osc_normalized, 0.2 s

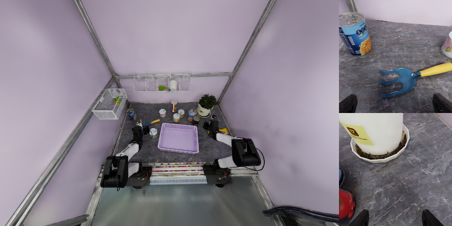R 380 -331 75, 78 -19 -60, -30 -95 -9, 65. L 348 315 112, 90 12 -43, 13 -99 0, 89. Camera -121 59 877, 63 -1 -77, -2 -100 -1

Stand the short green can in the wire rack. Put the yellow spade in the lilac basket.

[-0.050, -0.057, 0.006, 0.167, 0.170, -0.216, -0.31, -0.113, -0.153, 0.003, -0.001, 0.176, -0.170, -1.00]
